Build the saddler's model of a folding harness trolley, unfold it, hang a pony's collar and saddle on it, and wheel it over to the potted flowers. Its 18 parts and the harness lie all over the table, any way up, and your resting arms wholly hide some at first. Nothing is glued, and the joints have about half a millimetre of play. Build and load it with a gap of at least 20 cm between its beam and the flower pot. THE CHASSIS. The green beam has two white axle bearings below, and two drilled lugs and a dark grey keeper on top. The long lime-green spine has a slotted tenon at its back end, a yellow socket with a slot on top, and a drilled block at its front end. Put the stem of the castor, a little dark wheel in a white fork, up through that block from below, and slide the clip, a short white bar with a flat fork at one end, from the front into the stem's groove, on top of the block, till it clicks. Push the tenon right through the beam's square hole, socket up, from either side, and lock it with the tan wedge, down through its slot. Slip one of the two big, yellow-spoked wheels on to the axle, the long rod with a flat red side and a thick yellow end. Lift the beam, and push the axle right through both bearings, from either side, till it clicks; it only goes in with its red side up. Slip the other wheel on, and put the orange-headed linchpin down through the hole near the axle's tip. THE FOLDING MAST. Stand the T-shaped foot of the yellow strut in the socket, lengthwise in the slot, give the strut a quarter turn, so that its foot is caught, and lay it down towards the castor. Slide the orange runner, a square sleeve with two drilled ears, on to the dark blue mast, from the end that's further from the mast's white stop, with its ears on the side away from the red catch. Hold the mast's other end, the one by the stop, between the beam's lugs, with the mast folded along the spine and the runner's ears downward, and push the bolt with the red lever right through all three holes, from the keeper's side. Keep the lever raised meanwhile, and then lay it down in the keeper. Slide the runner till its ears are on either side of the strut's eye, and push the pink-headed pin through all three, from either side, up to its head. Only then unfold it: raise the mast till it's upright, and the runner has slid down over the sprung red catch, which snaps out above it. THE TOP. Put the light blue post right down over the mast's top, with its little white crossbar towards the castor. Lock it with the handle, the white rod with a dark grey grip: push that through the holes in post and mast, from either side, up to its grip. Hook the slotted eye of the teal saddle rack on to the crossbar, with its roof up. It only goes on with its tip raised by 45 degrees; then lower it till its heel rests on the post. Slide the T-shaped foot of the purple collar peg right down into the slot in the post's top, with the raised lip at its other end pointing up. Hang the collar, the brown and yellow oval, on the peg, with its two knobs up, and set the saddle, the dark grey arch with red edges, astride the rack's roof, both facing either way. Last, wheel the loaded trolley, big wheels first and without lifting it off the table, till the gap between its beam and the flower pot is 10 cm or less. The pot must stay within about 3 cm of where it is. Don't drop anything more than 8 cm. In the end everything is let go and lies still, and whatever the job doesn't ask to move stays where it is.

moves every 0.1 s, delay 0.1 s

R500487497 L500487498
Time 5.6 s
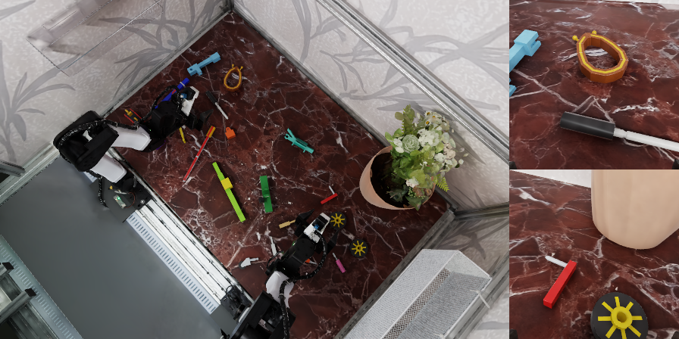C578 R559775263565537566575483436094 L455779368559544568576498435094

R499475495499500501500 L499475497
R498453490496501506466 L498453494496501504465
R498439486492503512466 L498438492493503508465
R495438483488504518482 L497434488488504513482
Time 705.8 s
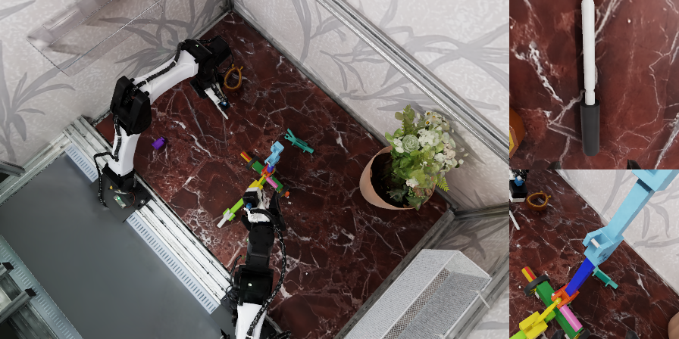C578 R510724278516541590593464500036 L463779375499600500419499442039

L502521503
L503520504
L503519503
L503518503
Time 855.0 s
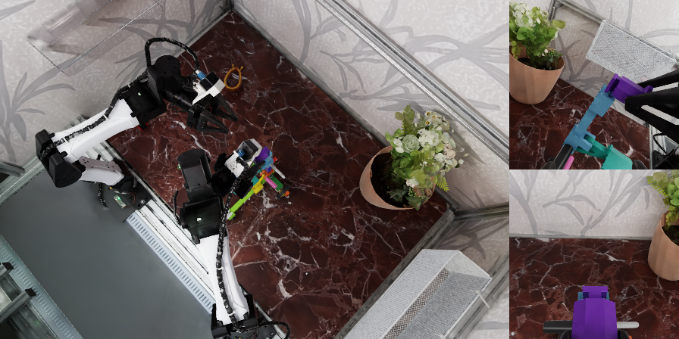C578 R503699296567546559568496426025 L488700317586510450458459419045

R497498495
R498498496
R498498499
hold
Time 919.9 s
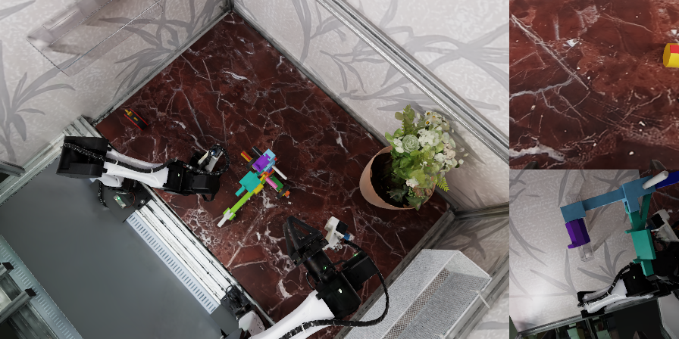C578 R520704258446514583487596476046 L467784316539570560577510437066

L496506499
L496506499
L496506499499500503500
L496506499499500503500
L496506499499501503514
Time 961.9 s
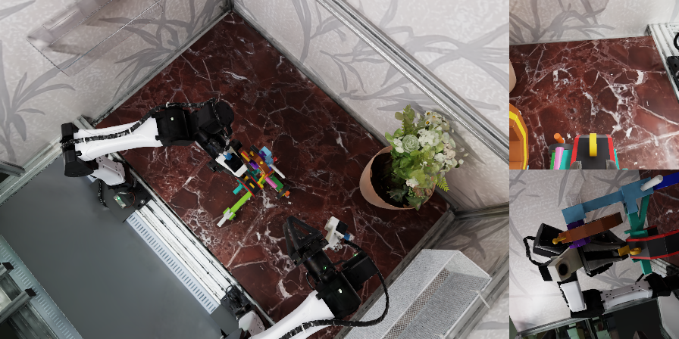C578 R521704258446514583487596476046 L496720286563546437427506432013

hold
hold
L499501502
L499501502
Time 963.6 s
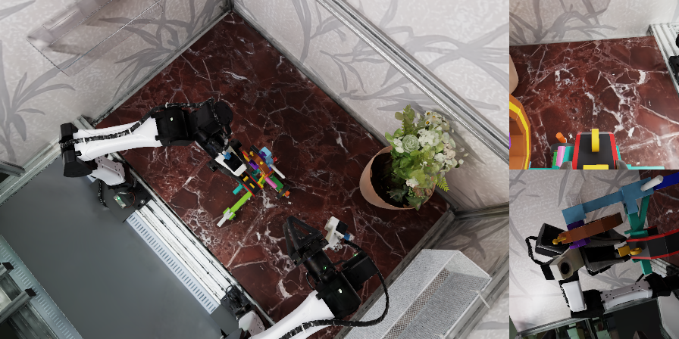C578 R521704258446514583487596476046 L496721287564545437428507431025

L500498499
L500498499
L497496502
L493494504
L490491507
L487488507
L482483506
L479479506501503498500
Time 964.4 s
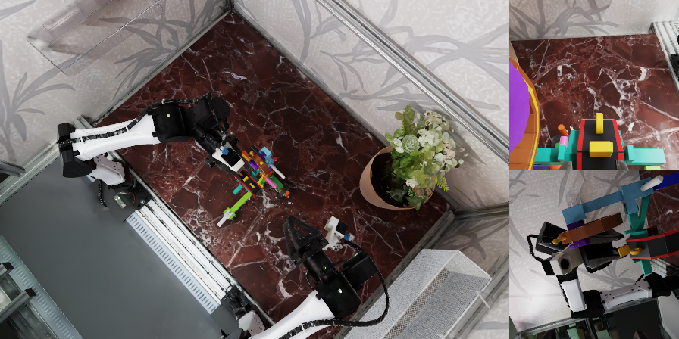C578 R521704258446514583487596476046 L494721290564546439429506430025

L480480504501503498500
L484483501500503498500
L486489499499503499500
L489492499499503499500
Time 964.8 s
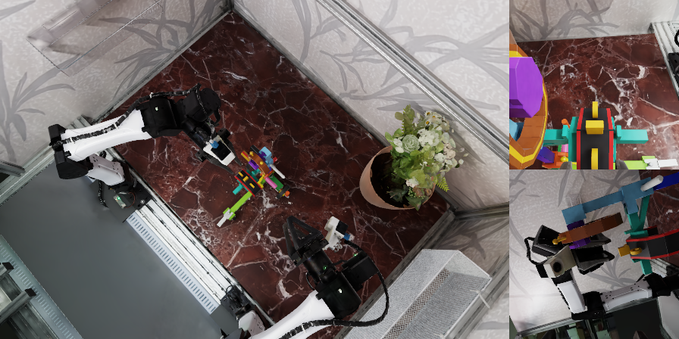C578 R521704258446514583487596476046 L489716293565546439429508430025

L490491499499503499500
L491490499500503498500
L493490498500503498500
L495491497500503498500
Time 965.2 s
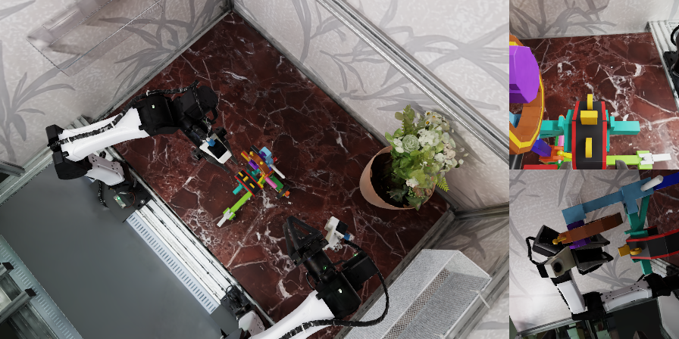C578 R521704258446514583487596476046 L487716293564547439429506430025

L496492497499503498500
L497492497499502498500
L498493497499502498500
L498493497499502497500
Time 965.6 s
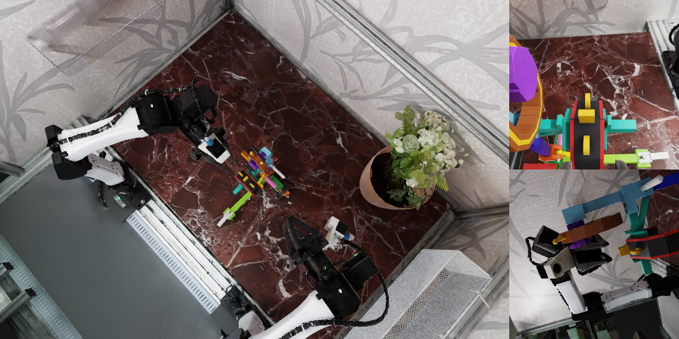C578 R521704258446514583487596476046 L486715293564547439428506430025

L498493497500502498500
L499494498
L500497499
hold
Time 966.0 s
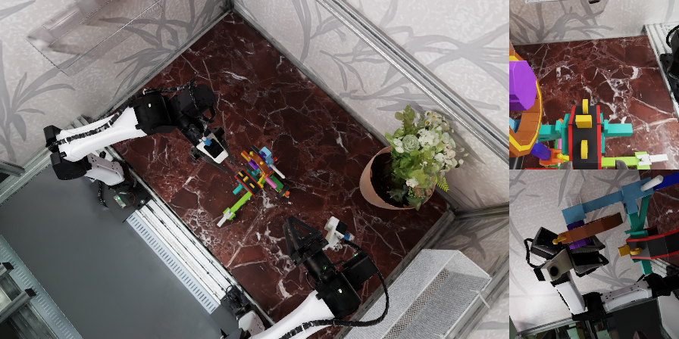C578 R521704258446514583487596476046 L486713293564545438427508432025

L500503500
L500503500
L500503500
L500503500
L501503500
L501502500
L501502500
L501502500
L498502498503498503500
L496501495506496505500
L492503490511491509500
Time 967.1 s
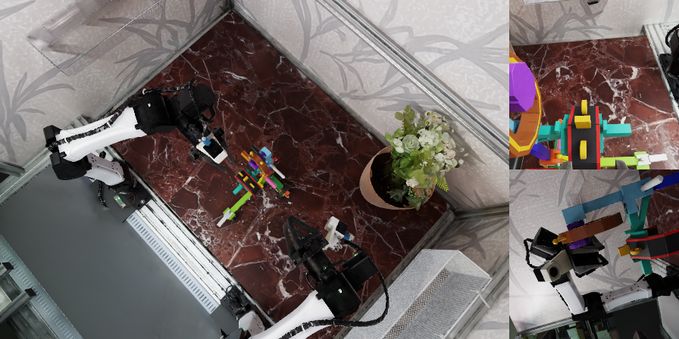C578 R521704258446514583487596476046 L485714293563546438427507432025

L487502485515487510500
L483504482517483512500
L482508483517479513500
L484517486516476515533
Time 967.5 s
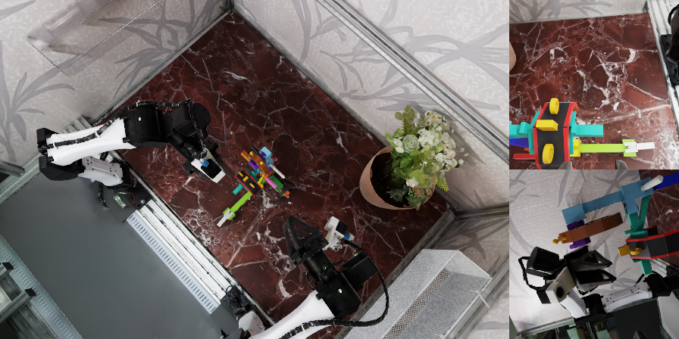C578 R521704258446514583487596476046 L481715284561559448430510429025

L486524488515473516533
L487530491515470515517
L488533492514468515500
L489534494513466513500
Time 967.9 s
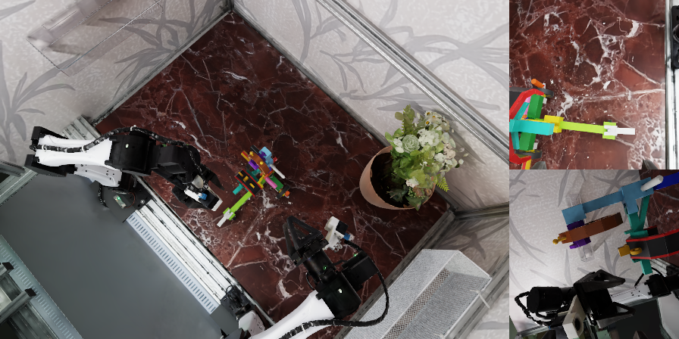C578 R521704258446514583487596476046 L475721273558574466439512421057

L491532495512464510500
L494536495510463509500
L496539495510463508500
L499539497508462506500
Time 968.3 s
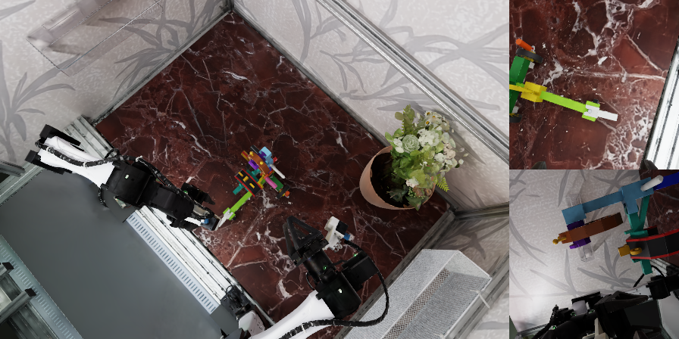C578 R521704258446514583487596476046 L469730264553584487457513411057

L499537497507462504500
L500536499505462501500
L501535500504463499500
L503535502502463498500
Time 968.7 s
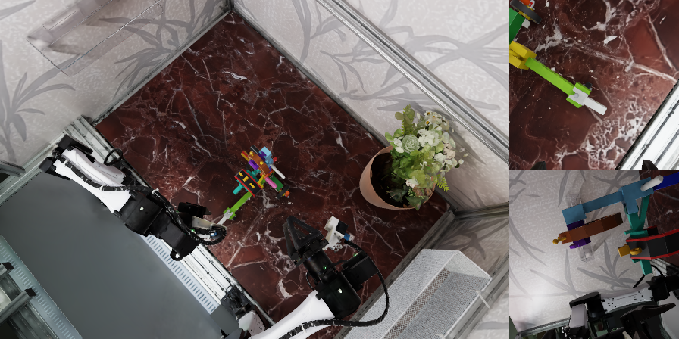C578 R521704258446514583487596476046 L468742258547588505483515403057

L505534503501464496500
L506533506500465495500
L507532507500466494500
L511530509498467492500
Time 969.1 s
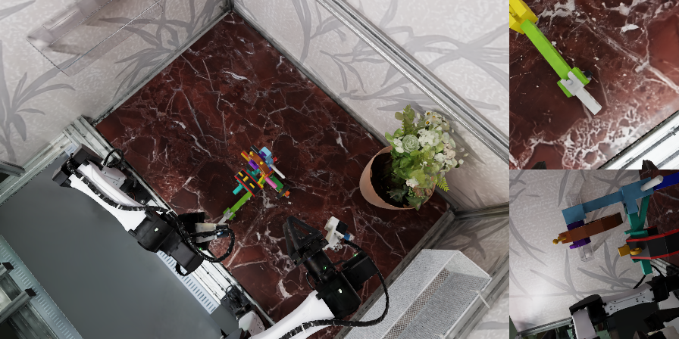C578 R521704258446514583487596476046 L467753256541589518512514402057

L513529511498467491500
L513528513498469491500
L513524514498472491500
L512519515499476492500
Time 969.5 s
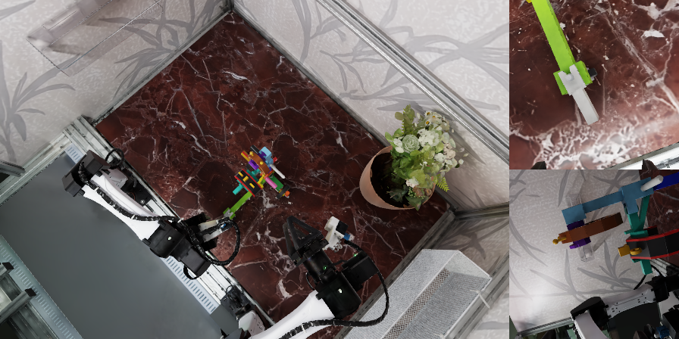C578 R521704258446514583487596476046 L469762257538589524539508408057

L512514517500479492500
L511511516501482493500
L509511516502484494500
L508511516503486495500
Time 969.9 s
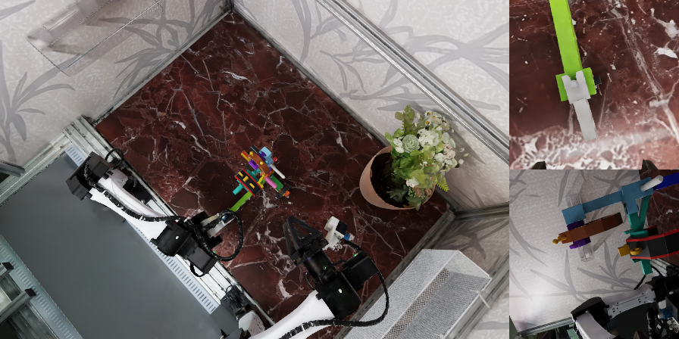C578 R521704258446514583487596476046 L471766258537589526555501416057

L506511516504487496500
L506511517503487496500
L505510518503486496500
L504509516504488497500
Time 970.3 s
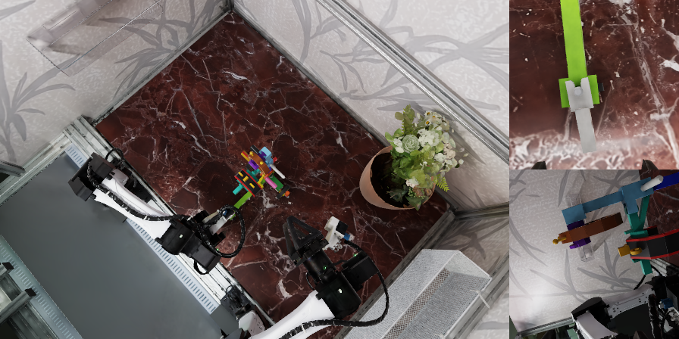C578 R521704258446514583487596476046 L472768260537589527563497422057

L503507514505491497500
L503506512506494498500
L502504511506495498500
L502504512506496499500
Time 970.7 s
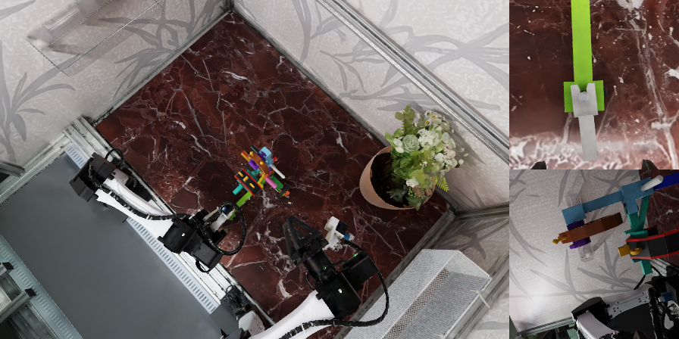C578 R521704258446514583487596476046 L473769261536589527567495426057

L502504512506496499500
L502503511506497499500
L500502508505498499500
L499501505503499500500
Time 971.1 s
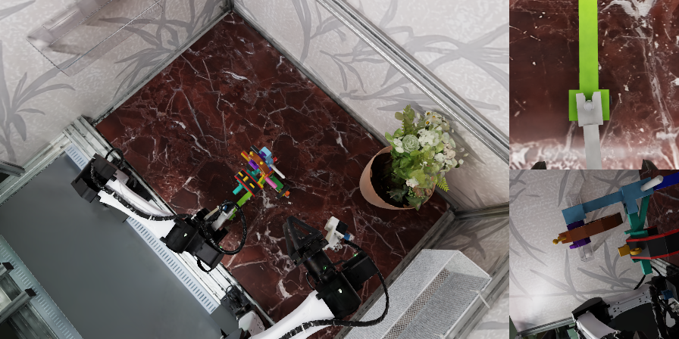C578 R521704258446514583487596476046 L473770263536588531570497428057

L499500502
hold
hold
hold
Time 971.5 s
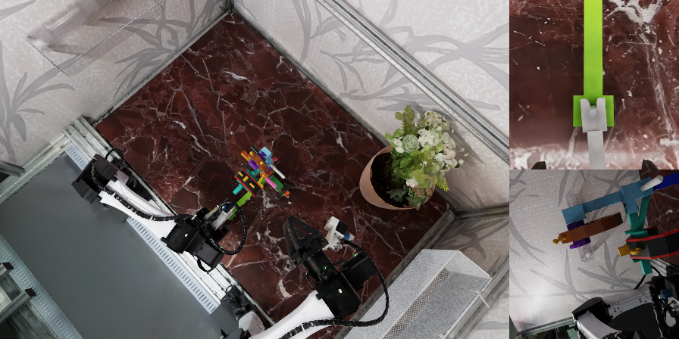C578 R521704258446514583487596476046 L474770264537587533570498429057

hold
L501504501
L503508503
L505512504
L506514505
L507513503
L508512501
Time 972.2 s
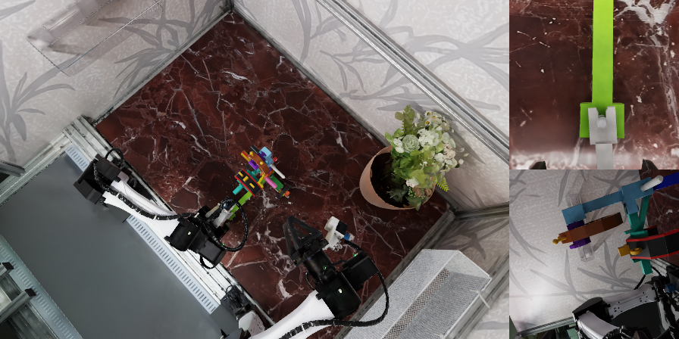C578 R521704258446514583487596476046 L474773266535587535571500430057

L508512500
L508512501
L508512501
L508511501
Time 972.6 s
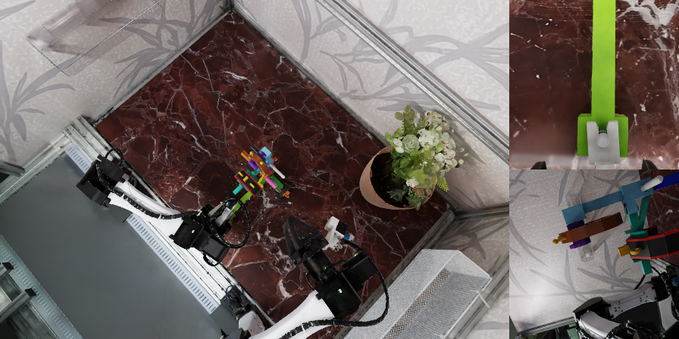C578 R521704258446514583487596476046 L476777267535587535572500430057

L507509499
L506509499
L505509499
L504508499
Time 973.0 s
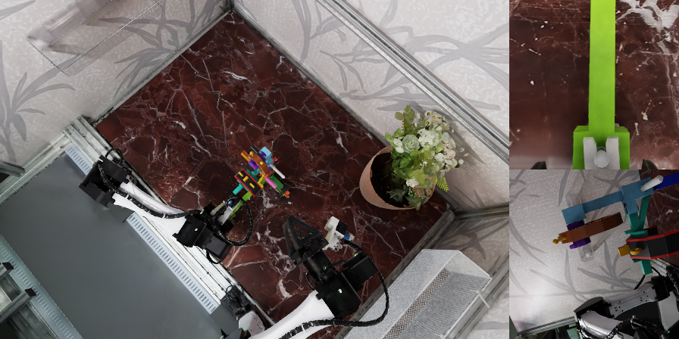C578 R521704258446514583487596476046 L477779268535587535571499430057

L504508499
L505507499
L504506498
L503504498
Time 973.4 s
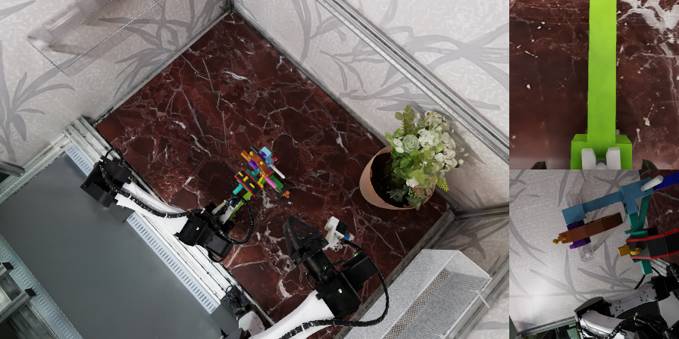C578 R521704258446514583487596476046 L478781269536587535571499430057

L502503497
L501503497
L501503497
L501503497
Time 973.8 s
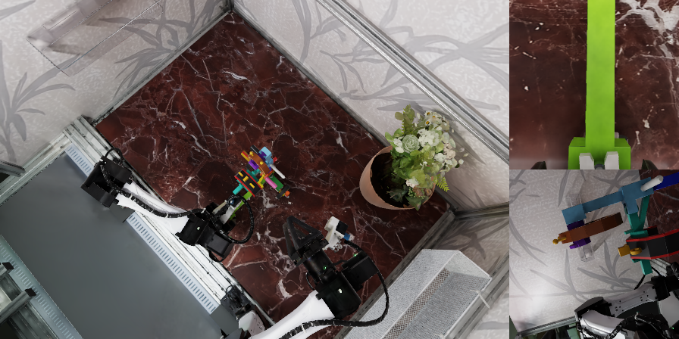C578 R521704258446514583487596476046 L478781269536587535571499430057

L500502498
L500502498
hold
hold
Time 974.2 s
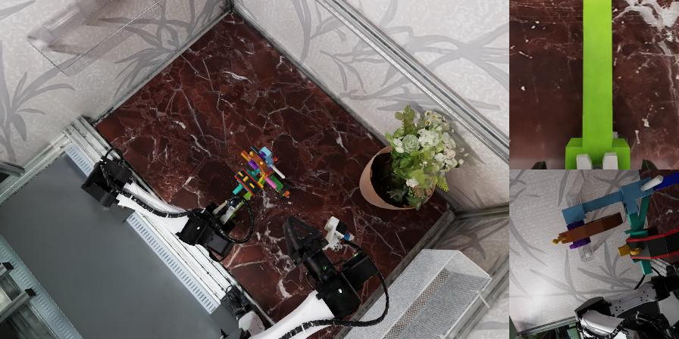C578 R521704258446514583487596476046 L478782269536587534570499429057

L500499499500500500460
L500499500500500500460
L500499500500500500461
L500499500500500500467
